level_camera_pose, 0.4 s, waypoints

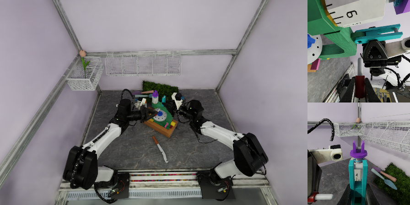R 68 596 482, -85 -1 53, 53 0 85, 21. L 5 619 417, 96 17 23, 21 -97 -14, 13. Camera 888, 0 78 63, 100 0 0
R517649370415499553553500585021 L501655354596517523521403486013

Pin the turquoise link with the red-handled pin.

R517649370415499553553500585014 L503655357596517523521403486007
